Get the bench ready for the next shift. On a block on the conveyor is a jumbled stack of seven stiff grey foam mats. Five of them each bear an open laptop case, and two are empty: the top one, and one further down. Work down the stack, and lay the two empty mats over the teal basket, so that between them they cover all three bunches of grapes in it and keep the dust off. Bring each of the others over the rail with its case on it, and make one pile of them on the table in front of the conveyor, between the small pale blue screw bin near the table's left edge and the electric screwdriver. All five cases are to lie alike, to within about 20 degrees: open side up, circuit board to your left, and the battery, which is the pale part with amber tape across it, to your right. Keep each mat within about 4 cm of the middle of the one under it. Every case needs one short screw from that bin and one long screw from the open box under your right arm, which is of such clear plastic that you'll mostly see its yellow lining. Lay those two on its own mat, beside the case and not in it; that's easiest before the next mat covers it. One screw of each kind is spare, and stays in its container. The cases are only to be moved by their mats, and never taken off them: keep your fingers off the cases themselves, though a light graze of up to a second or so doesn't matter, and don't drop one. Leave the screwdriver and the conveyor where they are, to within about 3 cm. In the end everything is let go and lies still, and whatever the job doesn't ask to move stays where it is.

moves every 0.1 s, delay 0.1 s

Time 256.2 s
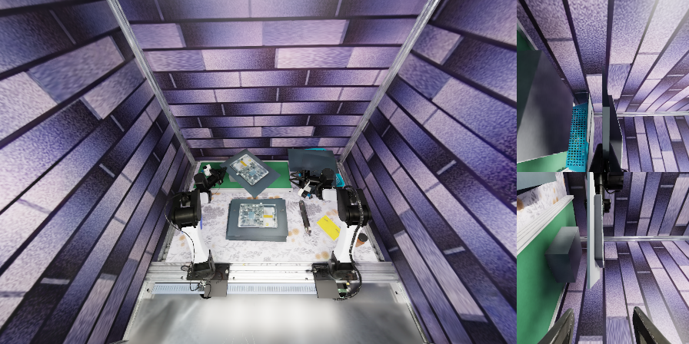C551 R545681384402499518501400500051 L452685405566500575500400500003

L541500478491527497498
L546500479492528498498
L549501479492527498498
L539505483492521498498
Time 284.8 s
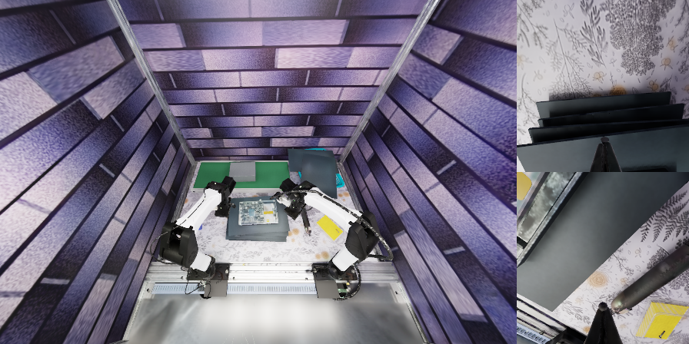C551 R545701335499600502568499573002 L456699336491600502505499600002

R481510501499502500499 L525509506499504494499
R484511503 L520511506499502495499
R487514503 L516513504499502496499
R489515503500500500499 L514515503498502496499
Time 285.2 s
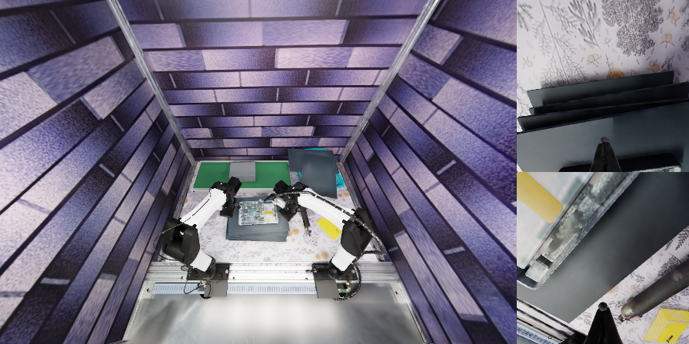C551 R540703334499600501569500573002 L462701337494600502510498599002

R490515503 L512515501498501496499
R491516503 L511517500497501496499
R492516502 L510518498497502497499
R493518502 L510519497496502497499
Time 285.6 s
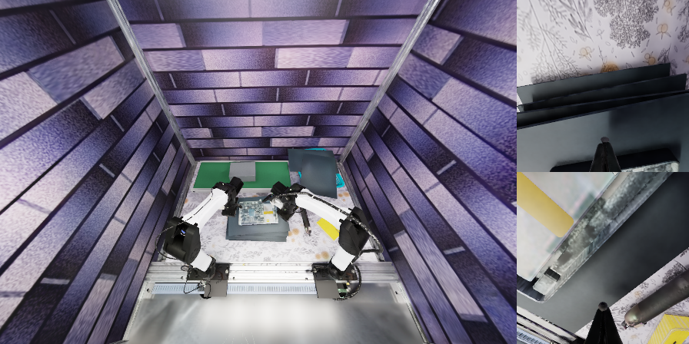C551 R537704334499600502568499573002 L464702339496600504511496599002

R495516501 L509518496496502498499
R497515501 L507516497496501498499
R499513500 L505514496496501498499
R500513500 L504513496496500498499
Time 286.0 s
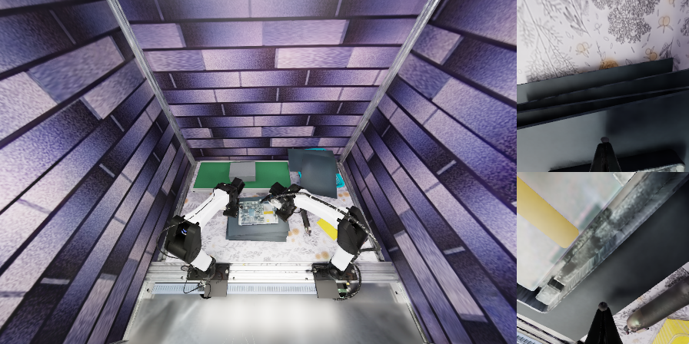C551 R536706334498600502568499573002 L465704339496600504513496599002

R500513499 L504512495496500498499
R500513499 L504512495496500498499
R500511499 L503510496496500498499
R500507500 L503506498
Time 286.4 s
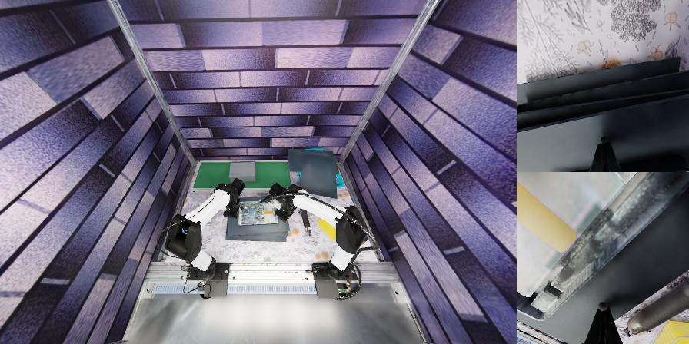C551 R536708334500600501568499573002 L466706338497600502513498599002

L502503499
L502503499
L502503499
L502503499
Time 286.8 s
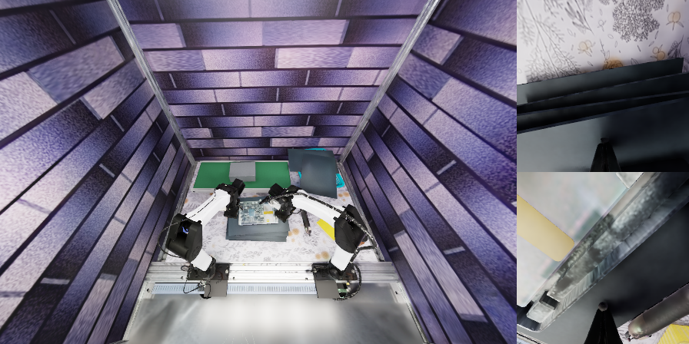C551 R535709335499600502568499573002 L466706338497600502513498599002

L502502499
R501500499499500500516 L502502499499500499516
R501499499499500500516 L502502499499500499516
R501499499499500500512 L501502499499500499512
L498499500
L498499500
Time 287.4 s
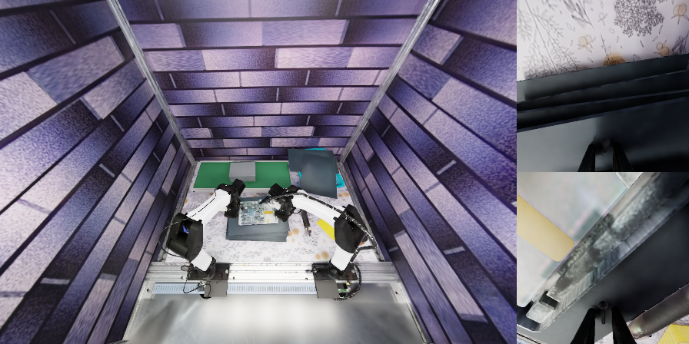C551 R535709334499600501568500573017 L467707338499600501513499599017

hold
R502495498 L498495498499501501500
R503491496498499499500 L497491496499500502500
R504480500 L496481497
R504468504501499500500 L494470498
R509457519504498502500 L484456507501501501500
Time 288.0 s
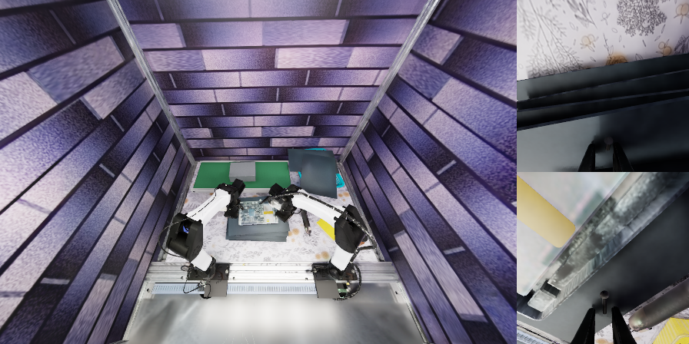C551 R536705334501600499568500573017 L467705337499600499513501599017

R518452531505498503500 L476448515504502500500
R531452541506499503500 L460448520505501501500
R539454544507499503500 L451450520505501501500
R530472527504497501500 L463465510503502502500
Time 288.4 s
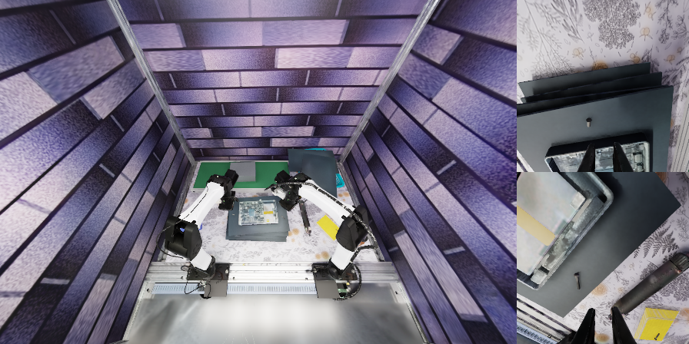C551 R541693344496600505570499571017 L460693344501600504511496599017

R517486511501496499500 L479478502501504502500
R505497500499495499500 L493490495499505502500
R499498499500495499500 L497492496500504502500
R497497501501496500500 L497492499501502502500
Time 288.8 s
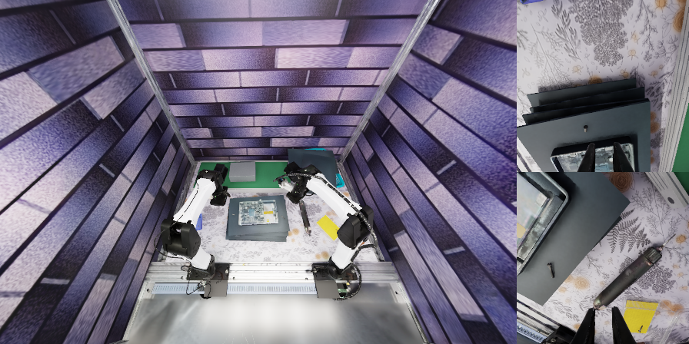C551 R548688349496600506571498571017 L453688346501600504511496599017

R497497502501497500500 L497492500
R497497502 L497492501
R498497502 L498494502
L498496501
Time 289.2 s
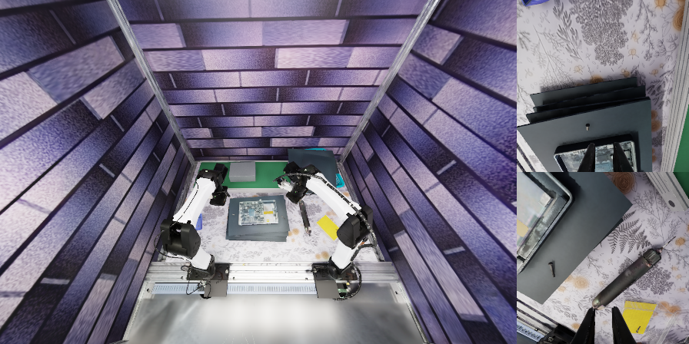C551 R547688349496600507569498573017 L453686345501600504512496599017

L498497500
L498498500
L499498501
L500498501
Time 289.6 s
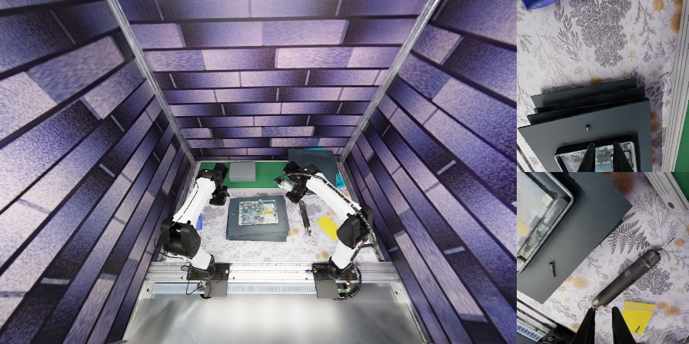C551 R547687349495600507568498573017 L452686346499600504513496599017

hold
hold
hold
hold
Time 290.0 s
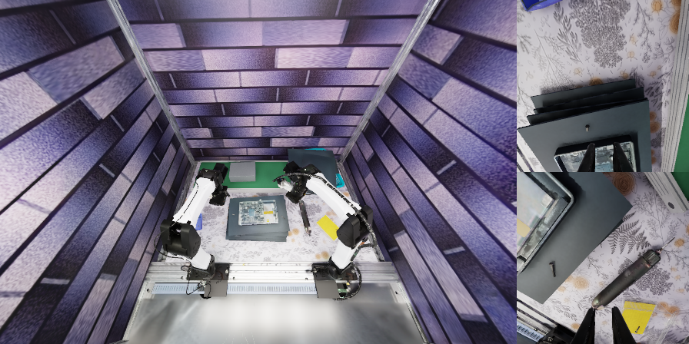C551 R547687350495600507568498573017 L452686346499600505513495599017

hold
hold
hold
hold
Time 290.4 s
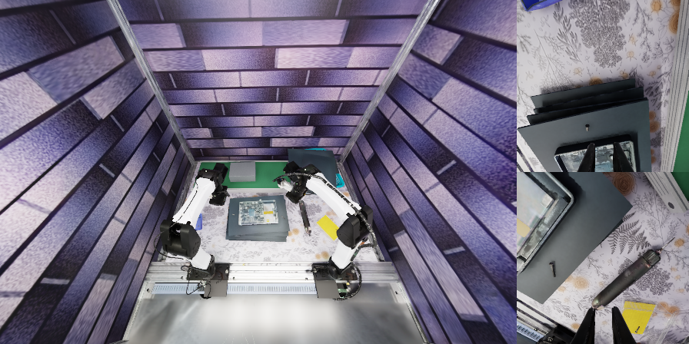C551 R547687350495600507568498573017 L452686346499600505513495599017

hold
hold
hold
hold
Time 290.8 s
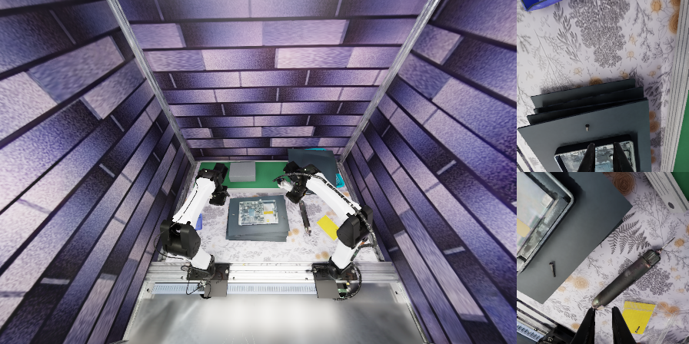C551 R547687350495600507568498573017 L452686346499600505513495599017

done
